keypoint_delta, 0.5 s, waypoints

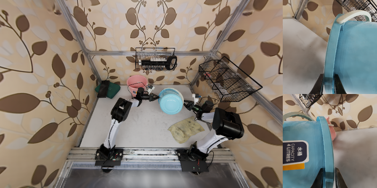R 371 651 441, -79 5 61, 53 55 64, 17. L 157 664 502, 100 8 4, 7 -61 -79, 17. Camera 798, 0 78 63, 100 0 0

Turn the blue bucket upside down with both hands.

R516525509513522518500534488 L528515497499514532492525502
